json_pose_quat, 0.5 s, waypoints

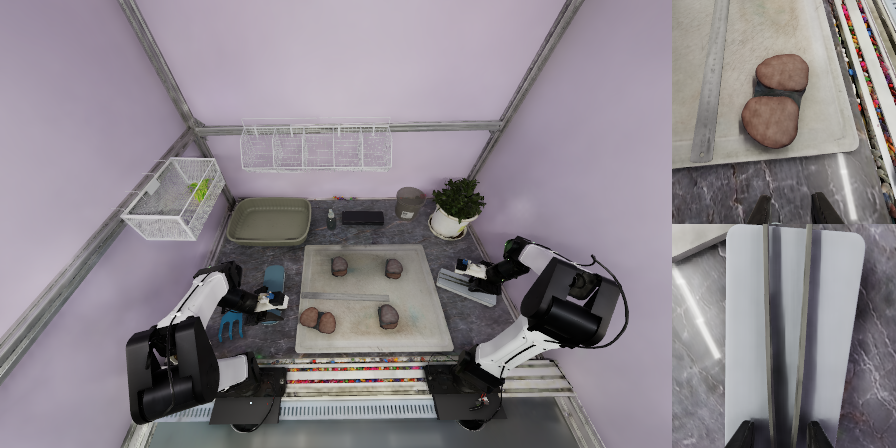R 273 -436 41, 9 23 -97, 92 -40 -1, 30. L 164 230 100, -6 -70 -71, -100 8 1, 23. Camera -52 57 795, 63 0 -77, -1 -100 -1
{"right": {"position": [0.273, -0.436, 0.041], "rotation": [0.073, -0.831, -0.541, -0.104], "gripper": 0.030}, "left": {"position": [0.164, 0.230, 0.100], "rotation": [0.284, 0.630, -0.676, 0.255], "gripper": 0.023}}

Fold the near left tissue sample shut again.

{"right": {"position": [0.267, -0.416, 0.106], "rotation": [0.098, -0.852, -0.501, -0.115]}, "left": {"gripper": 0.022}}
